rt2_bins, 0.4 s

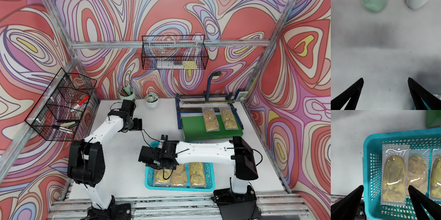R 175 42 138, 40 8 -91, -18 -97 -17, 92. L 406 187 127, 42 -2 -91, -6 -100 0, 92. Camera -142 52 880, 65 -8 -75, -13 -99 -1

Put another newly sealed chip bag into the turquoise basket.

0 156 102 139 126 131 129 0 128 128 128 128 128 128 0
